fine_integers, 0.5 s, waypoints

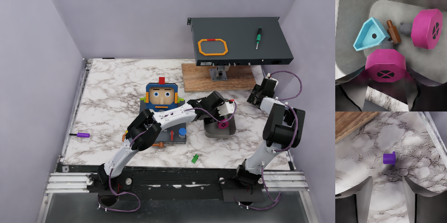R 418 -460 50, 63 -36 -69, -49 -87 0, 49. L 325 -190 70, 38 -57 -73, -93 -22 -31, 54. Camera -164 42 956, 49 -1 -87, -1 -100 1
41795,-46040,5010,26223,-6832,11315,4910,32532,-18999,6990,20640,-18356,10526,5395

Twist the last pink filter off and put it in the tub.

41795,-46039,5009,26224,-6831,11315,5042,32136,-19403,6467,20245,-18428,10467,4024
